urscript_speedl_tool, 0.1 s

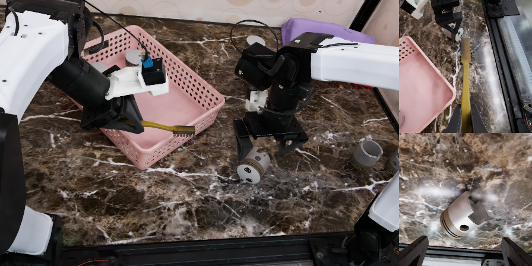R 254 620 493, 4 100 -9, 97 -1 24, 89. L -9 510 432, 70 71 4, 5 0 -100, 10. Camera 703, 15 76 64, 98 -19 0

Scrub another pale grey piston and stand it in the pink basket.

speedl(in_tool([0.006, 0.006, 0.002, -0.13, -0.16, -1.14]), a=5) # right
rq_move(0) # right
speedl(in_tool([0.000, 0.000, 0.000, 0.00, 0.00, 0.00]), a=5) # left
rq_move(255) # left
